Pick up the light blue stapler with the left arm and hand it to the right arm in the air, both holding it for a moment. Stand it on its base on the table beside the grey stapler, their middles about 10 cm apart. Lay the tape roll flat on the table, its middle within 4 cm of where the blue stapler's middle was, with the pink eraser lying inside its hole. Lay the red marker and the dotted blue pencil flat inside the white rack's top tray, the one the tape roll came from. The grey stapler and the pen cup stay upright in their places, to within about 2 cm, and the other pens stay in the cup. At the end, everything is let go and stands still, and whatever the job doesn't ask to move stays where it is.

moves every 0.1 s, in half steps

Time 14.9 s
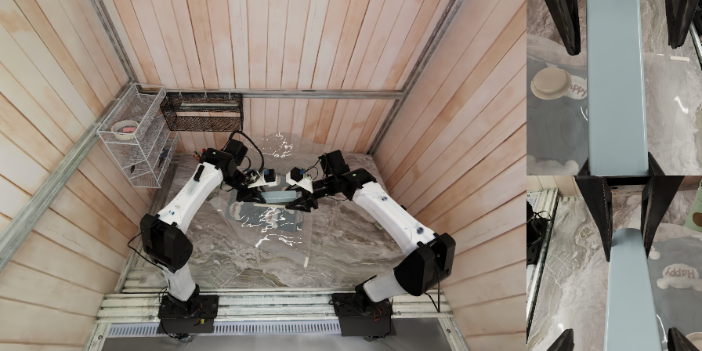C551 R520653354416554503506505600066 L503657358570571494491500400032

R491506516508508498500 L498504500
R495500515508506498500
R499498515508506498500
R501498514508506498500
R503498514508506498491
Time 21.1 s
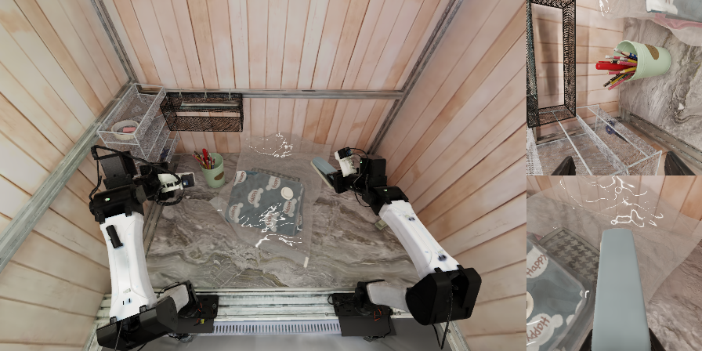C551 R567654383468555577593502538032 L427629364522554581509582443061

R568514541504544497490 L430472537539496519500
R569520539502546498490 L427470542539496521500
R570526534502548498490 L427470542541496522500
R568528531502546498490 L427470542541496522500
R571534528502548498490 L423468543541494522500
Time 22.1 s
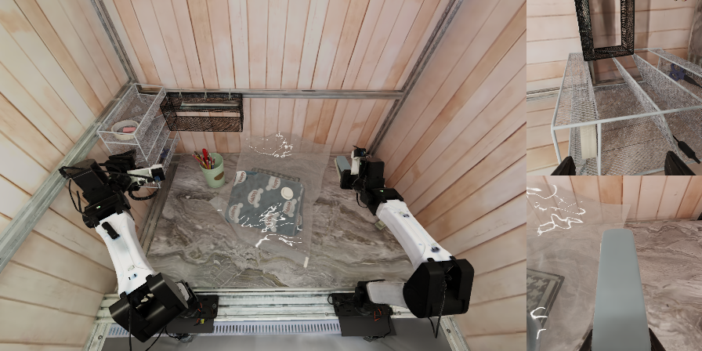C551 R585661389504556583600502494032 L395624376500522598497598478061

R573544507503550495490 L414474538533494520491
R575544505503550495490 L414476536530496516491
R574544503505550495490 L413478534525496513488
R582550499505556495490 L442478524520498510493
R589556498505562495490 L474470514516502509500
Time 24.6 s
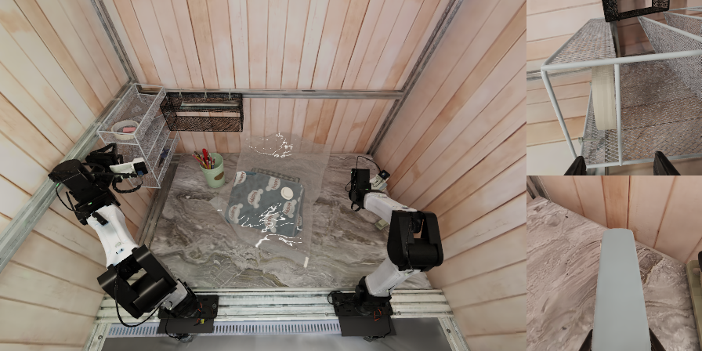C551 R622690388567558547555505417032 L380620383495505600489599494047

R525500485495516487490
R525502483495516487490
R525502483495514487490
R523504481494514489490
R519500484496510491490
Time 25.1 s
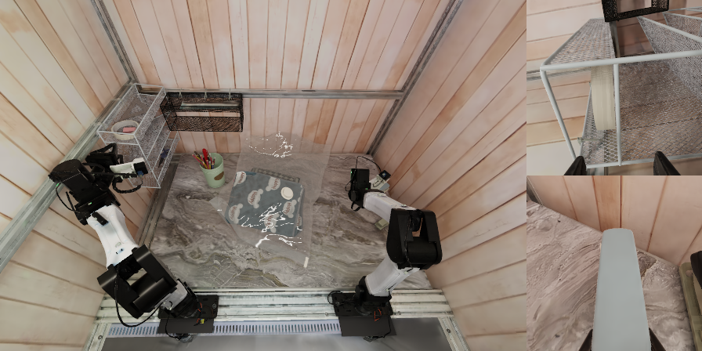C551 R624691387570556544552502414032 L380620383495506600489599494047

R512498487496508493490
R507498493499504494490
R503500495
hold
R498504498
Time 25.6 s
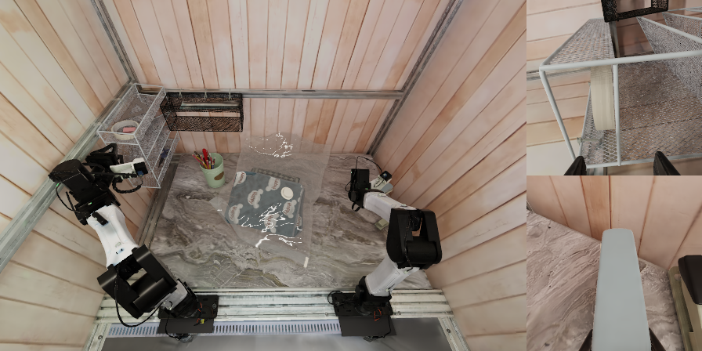C551 R625690386573554541549500413032 L380620383495506600489599494047

R498504500
R498504500
R498504500
R498504500
R498504500
R498504500
R498504500
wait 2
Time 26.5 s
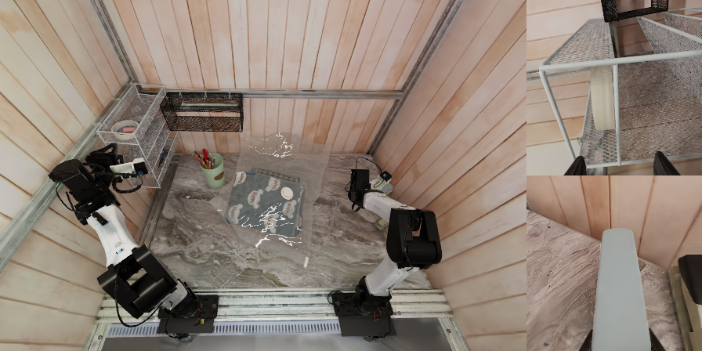C551 R625690386573554541549500413032 L380620383495506600489599494047

hold
R500532502502498502490 L499496506
R500562502506498501490 L497494515
R502574502506498501490 L496492519
R503570505507498503490 L497496527
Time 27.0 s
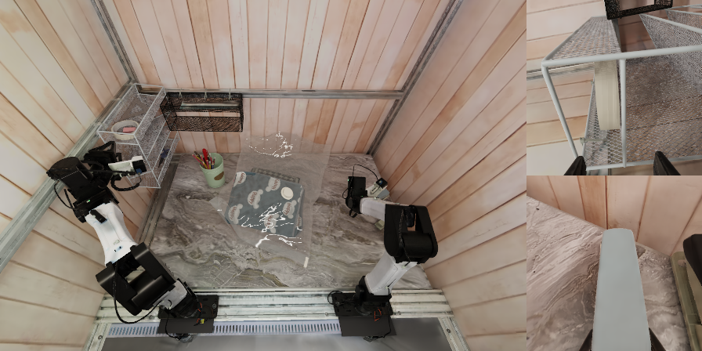C551 R625701383573555540550498413032 L378619384495505600488599494047

R505550515511498502490 L501498535
R504524520513498501490 L502500528
R501520514507498503490 L498500531
R500520508501498504490 L497502533
R501514506 L497500527
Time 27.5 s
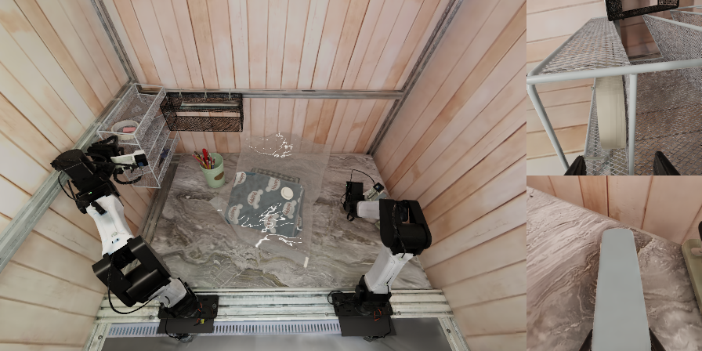C551 R626708384573554542550499413032 L378619391496506600488599494046

R501512504 L500502529
R501504504 L499500525
R501504504 L500496529
R501502504 L500500520
R501502504500500502529 L499500516
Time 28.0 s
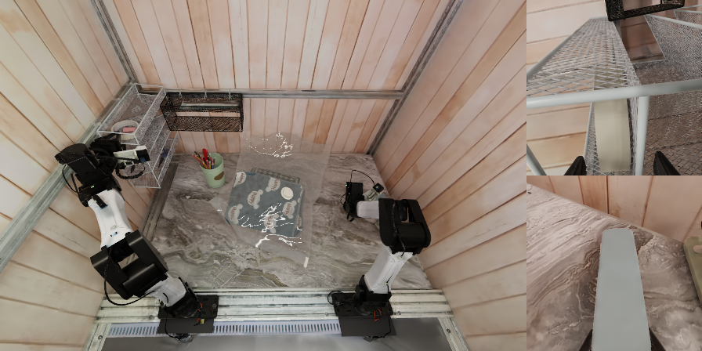C551 R626709385573554542550499413036 L378618395496506600488599494046

R501502504500500502529 L499500516
R498502502500500502520 L500498520
R498504500 L501500522
R498504500 L501504522
R498504500 L501504514
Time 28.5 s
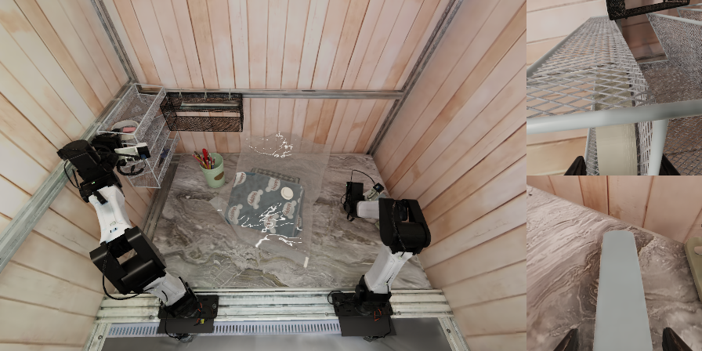C551 R626709385573554542550500413059 L378618398496506600488599494046

R498504500 L502502510
L503502504
L503500504
L503502504
L503502504
L503502504
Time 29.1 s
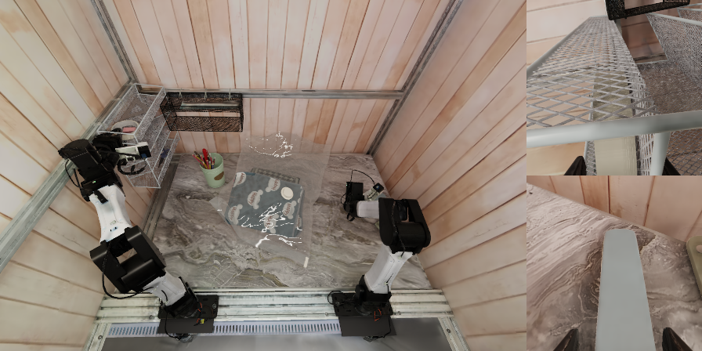C551 R626709385572555542550500413059 L378618399495506600488599494046

hold
hold
hold
hold
L500502500500500498495
L500500500500500500495
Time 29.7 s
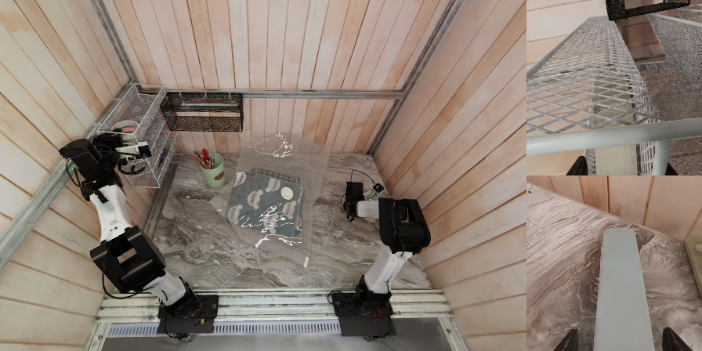C551 R626709385572555542550500413059 L378618399495506600489599494043

L500500500500500500495
L500500500500500500495
L500500500500500500495
L500500500500500500495
L500500500500500500495
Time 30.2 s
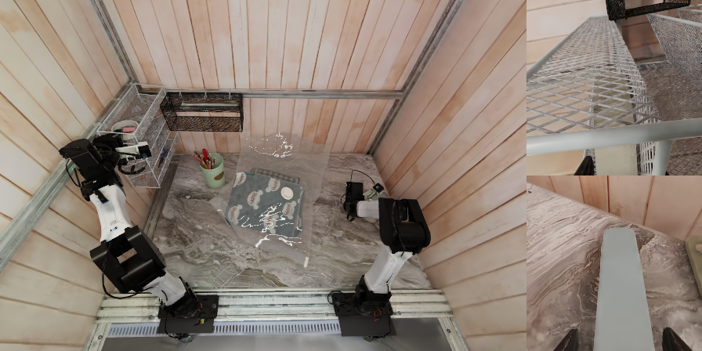C551 R626709385572555542550500413059 L378618399495506600489599494035

L500500500500500500495
L500500500500500500495
L500500500500500500495
L500500500500500500495
L500500500500500500495
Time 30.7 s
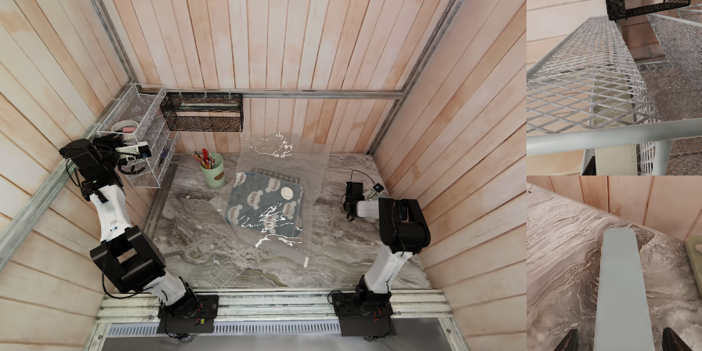C551 R626709385572555542550500413059 L378618399495506600489599494026

L500500500500500500495
L500500500500500500495
L500500500500500500495
L500500500500500500495
L500500500500500500495
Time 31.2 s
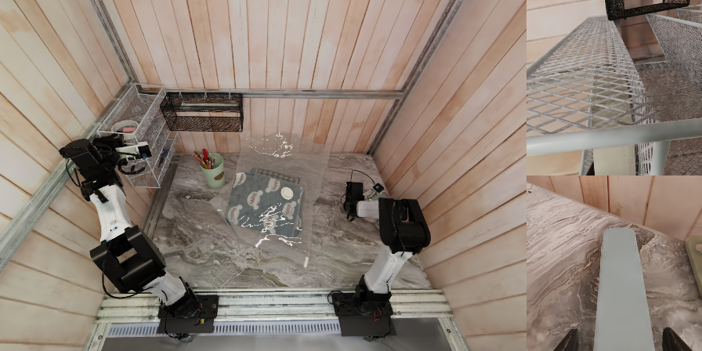C551 R626709385572555542550500413059 L378618399495506600489599493022

L500500500500500500509
R481478490 L501500494
R463458479 L499500486
R463450477 L499498484
R463422477 L499500476
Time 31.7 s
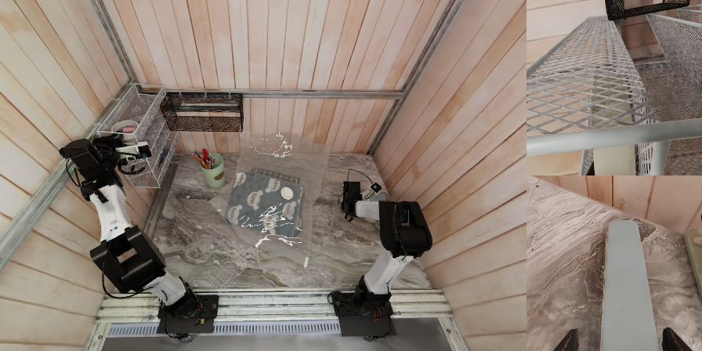C551 R621706383571557542551500414059 L378618399495506600489599493022

R472412473503504495500 L500500471
R482422473501506496500 L500500469
R489416476501506496500 L501500463
R495418476499506496500 L499500457
R497422478497504495500 L499500455
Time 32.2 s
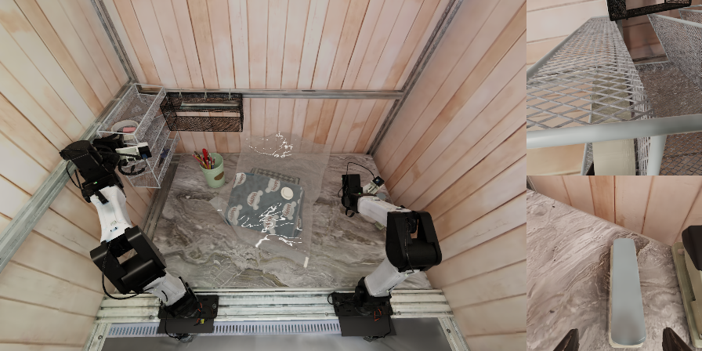C551 R617692382571556543551502414059 L378618398496505600489599495023

R496424480499504494500 L498500453
R498436480497502495500 L497500456
R498444480497502495500 L495500458
R500448482 L495500458
R499452484 L495500458
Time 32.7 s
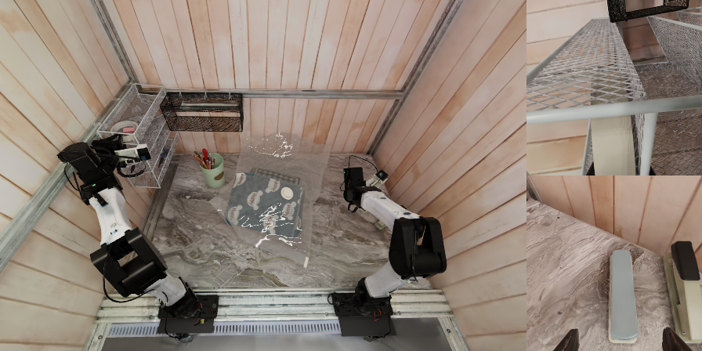C551 R616684381571557542551500414059 L378618397496505600489599495023

R499454486 L495500458
R499458486503504495500 L493500458
R501464487503504495500 L493500457
R501468487505502495500 L492500451
R502472489505502495500 L491500447
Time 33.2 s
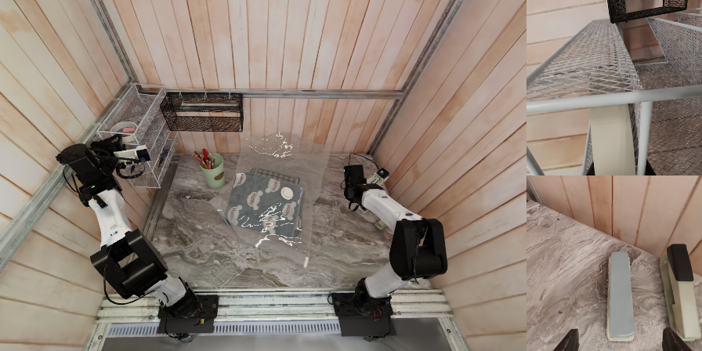C551 R616681380571557541550499414059 L378618395497505600489599495023

R502472489505502495500 L492500451
R502474489505502495500 L491500457
R502476489505502495500 L493500467
R502478491505502497500 L494500471
R501488494 L494500471
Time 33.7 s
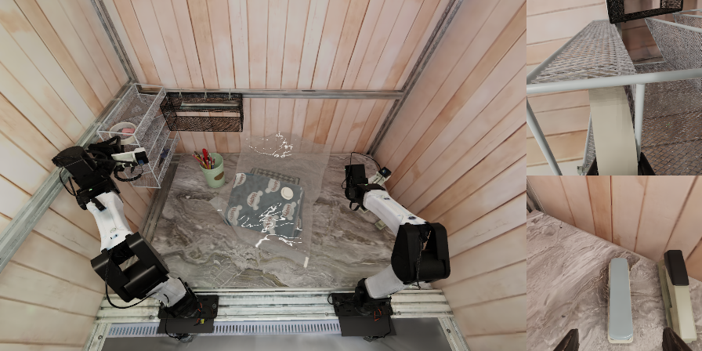C551 R616678380572555542550501413059 L378618392498505600489599494022

R501500496 L494500471
R500506498 L495500476
R500506498 L501502494
R500506498 L506506507
R500506498 L506506509
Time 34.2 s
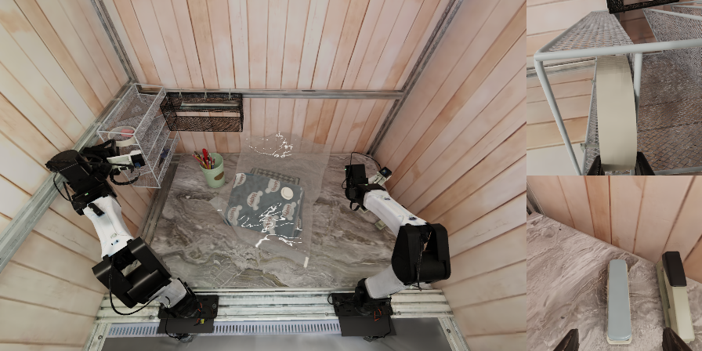C551 R616677379573554542549501413059 L376618388494506600490599493022

R500506498 L504504507
R500506498 L501504506
R500506500 L501504506
R498504500 L501504506
L501504506
L501502504
L499502504
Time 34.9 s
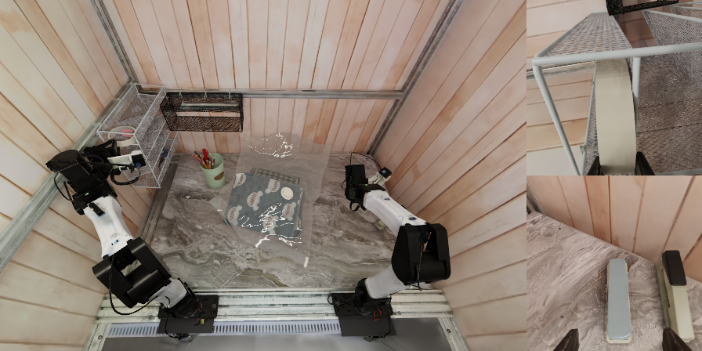C551 R616678379573554542549501413059 L377618388495506600489599493022

hold
hold
hold
hold
hold
L501492494510502500505
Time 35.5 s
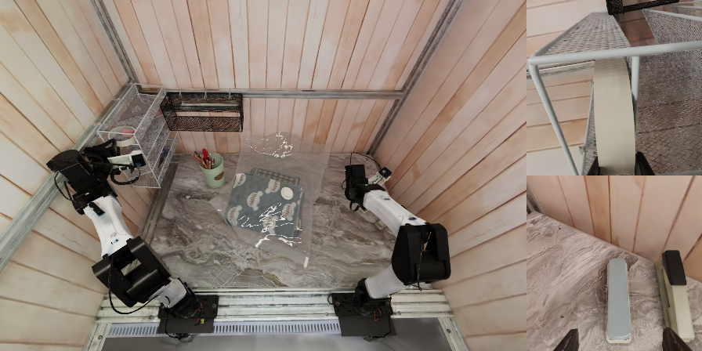C551 R616678379573555542549501413059 L377618389495505600489599494021

L501482487520504500500
L501476485527504501500
L504470481531504500505
L507470482531504500500
L505470483531504500500
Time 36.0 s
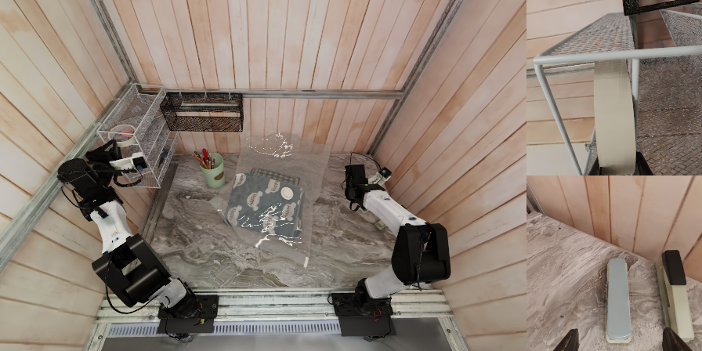C551 R616678379573555542549501413059 L377618389497492600488599508020

L503470483531504502500
L501470485533504503500
L499472486533502503500
L497472486535502503500
L497468486527500503500
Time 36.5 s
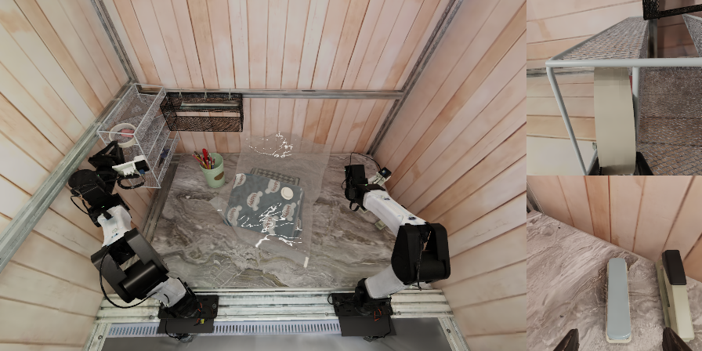C551 R616678379573555542549500413059 L378618388500477597488597523020

L497468486521500502500
L497476466515498501500
L497488446510498500500
L494502430506496499500
L500490420506498501500
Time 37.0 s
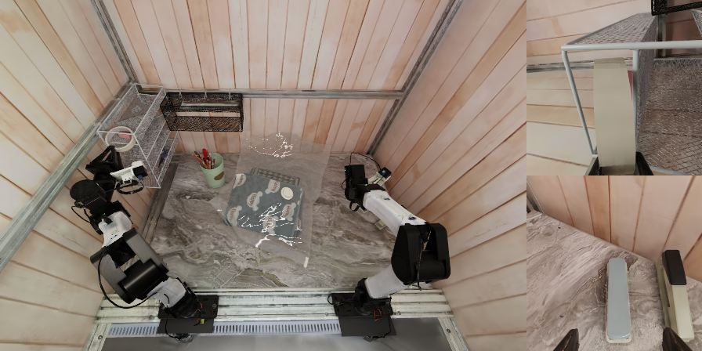C551 R616678379573555542549500413059 L377619382500471596487595528020

L502490442
L504494450
L505498454
L504500450
L502500461
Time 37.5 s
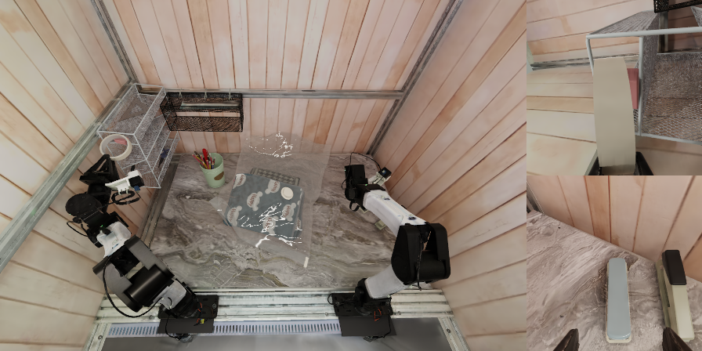C551 R616678379573555542549500413059 L377619373500470595486594530020

L502502469
L502502471
L502502469
L502502471
L502500471
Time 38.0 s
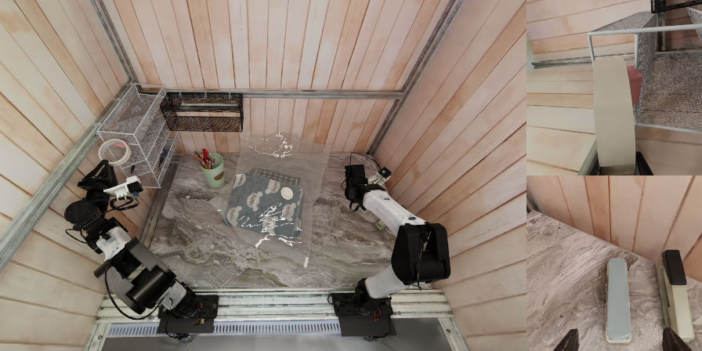C551 R616678379573555542549500413059 L377621369500470595486595530020

L503498473
L503494473
L504488479
L505484483
L505480485
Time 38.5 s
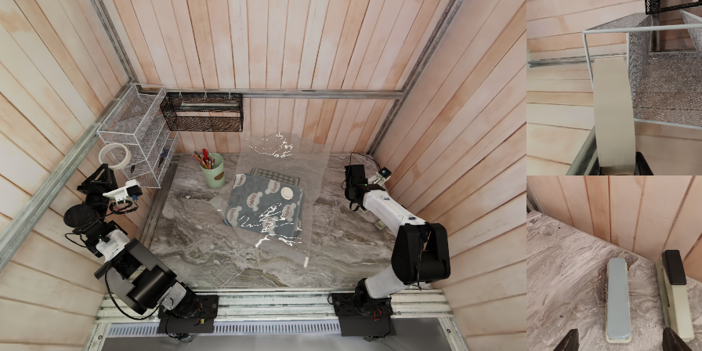C551 R616678379573555542549500413059 L377623368500472596488595528020

L505480485
L505480485
L503480485
L503484487
L500492492
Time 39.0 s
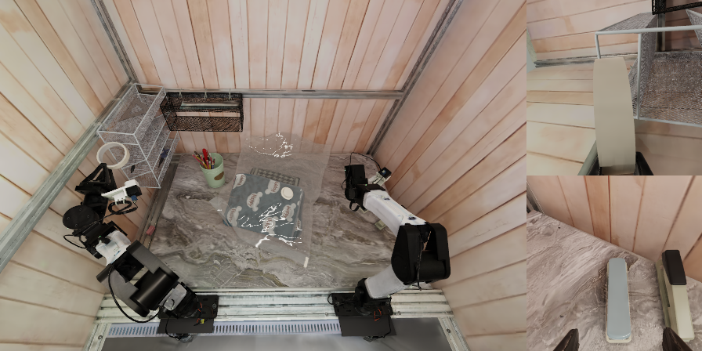C551 R616678379573555542549500413059 L377621366500470595487595530020

hold
hold
hold
hold
L507530496492496500500
L514558491484494499500
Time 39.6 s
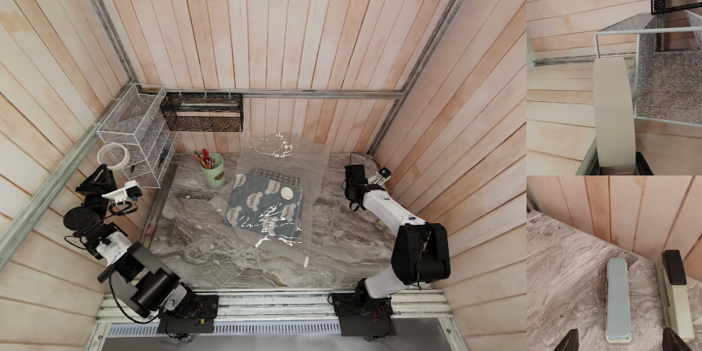C551 R616678379573555542549500413059 L378623365499471596489595528020

L520576488479492498500
L520582490476492501500
L521588492473492499500
L519590492473492499500
L519594492471492500500
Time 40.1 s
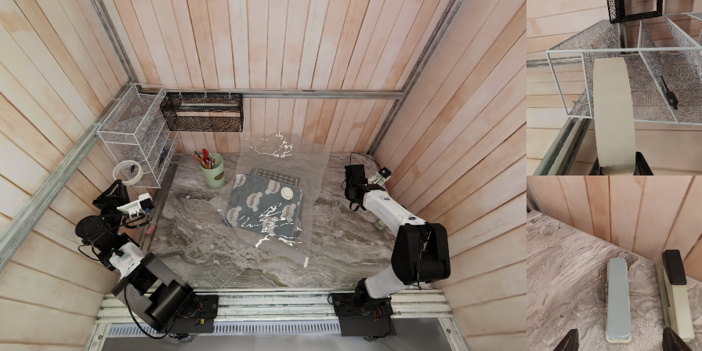C551 R616678379573555542549500413059 L383638362495485599490598514020

L516596490471490500500
L517594492472490502500
L519596492474492501500
L519596494474494501500
L519594492476494501500
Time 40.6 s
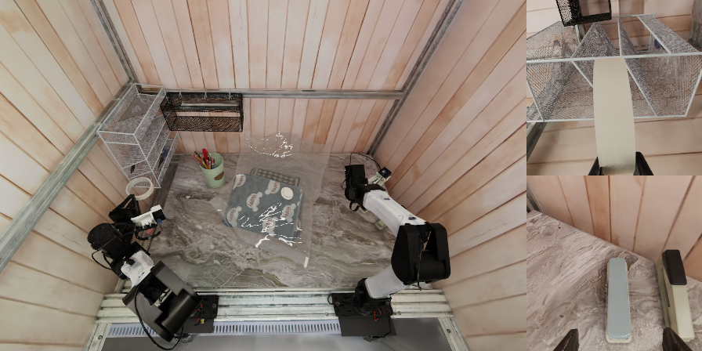C551 R616678379573555542549500413059 L387656358489501599492600498020

L517592492476496501500
L516592490476496503500
L516586490478496504500
L516588490478498504500
L514588491480498504500
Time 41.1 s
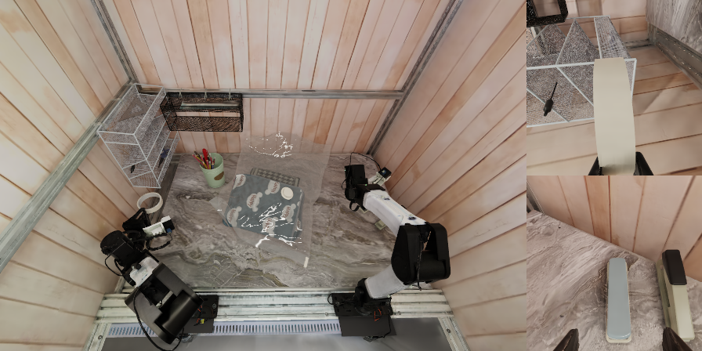C551 R616678379573555542549500413059 L389674355484515598495599484020

L513586493480500504500
L513590493482500504500
L513582493483500508500
L511572494486500509500
L511562496487502507500
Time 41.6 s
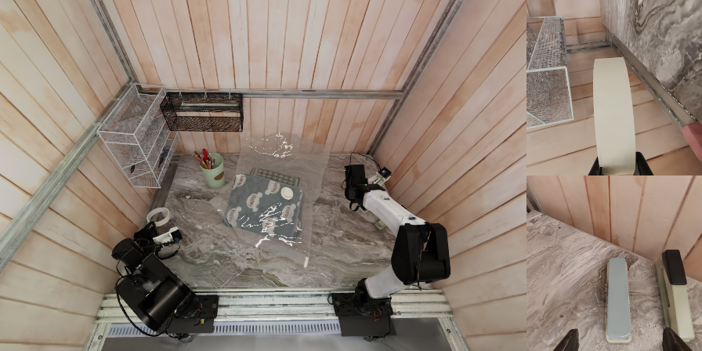C551 R616678379573555542549500413059 L391693352482530594501595470020

L508552500489504504500
L509538502493504504500
L509532504494506501500
L511528504494506501500
L511528506494508499500
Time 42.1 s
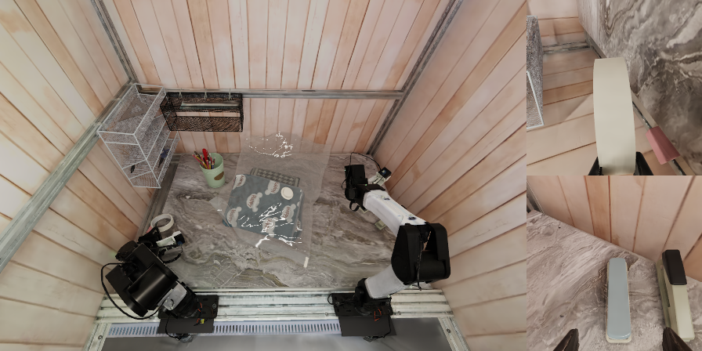C551 R616678379573555542549500413059 L392702350482536591505593464020

L511518506496508501500
L511516506498508498500
L511514506498508498500
L511518506496508499500
L513520505495508497500
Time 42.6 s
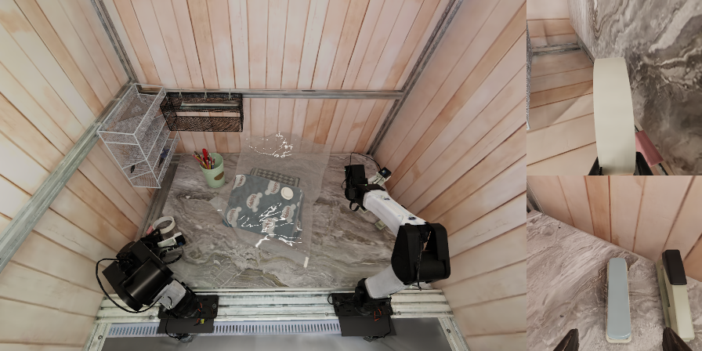C551 R616678379573555542549500413059 L392706350483540590507592461020

L513520505495508497500
L511518506497508496500
L512512508498508500500
L510506508500508502500
L508500509501508504526
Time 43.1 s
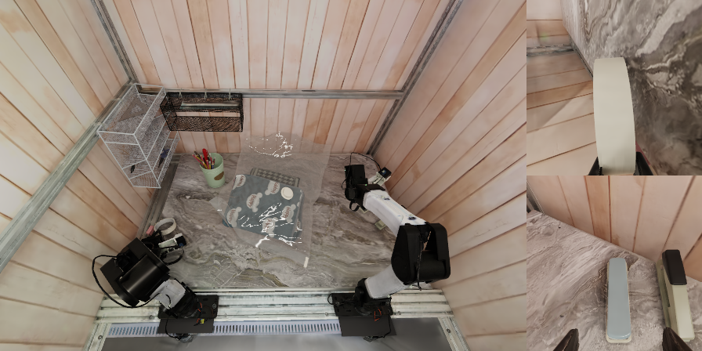C551 R616678379573555542549500413059 L393708350484542590510591459025

L510500508500508502526
L510502508500508502515
L510502508500508502500
L509502506500506502500
L507500505
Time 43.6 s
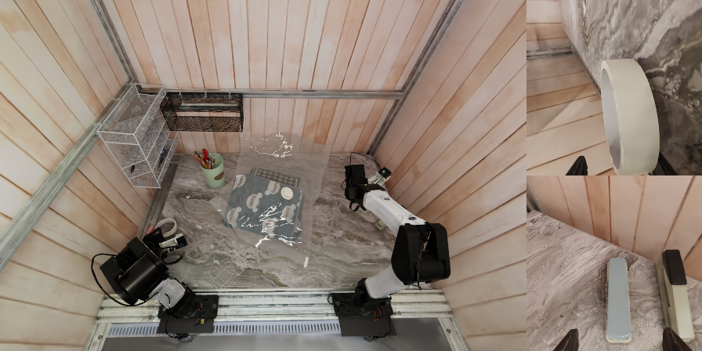C551 R616678379573555542549500413059 L393708350485542590508591459045

L505496505
L503498504
hold
hold
hold
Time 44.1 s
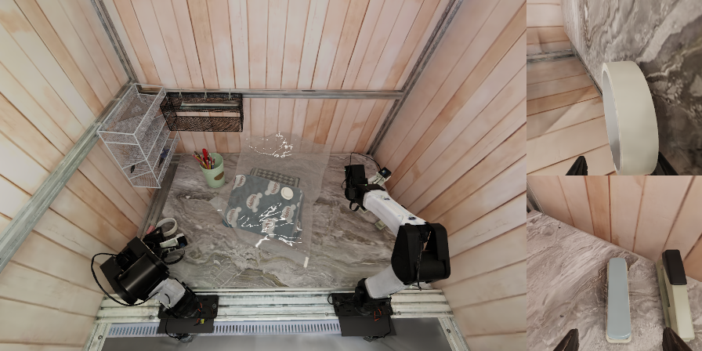C551 R616678379573555542549500413059 L394708351486541590508591459045

hold
L501502494489500498500
L502504489481500496500
L502502479471496488500
L502510471463492479500
L508516451459484472500
